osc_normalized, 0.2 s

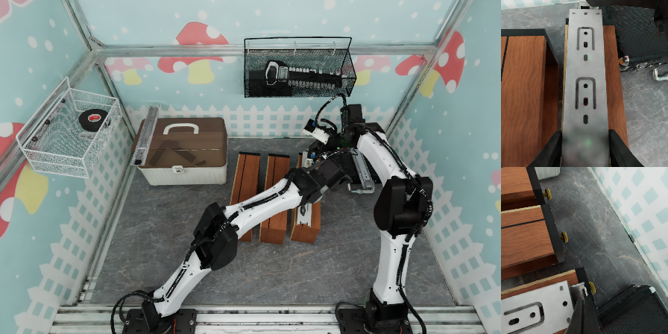R 529 -178 170, 42 54 -73, 88 -45 17, 0. L 373 -136 155, 64 -15 -75, -19 -98 3, 41. Camera -127 57 873, 63 -1 -78, 0 -100 1

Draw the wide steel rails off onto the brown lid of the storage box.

[0.010, 0.015, -0.015, 0.000, 0.000, 0.000, 1.00, -0.001, 0.001, -0.001, -0.003, -0.005, -0.002, 1.00]
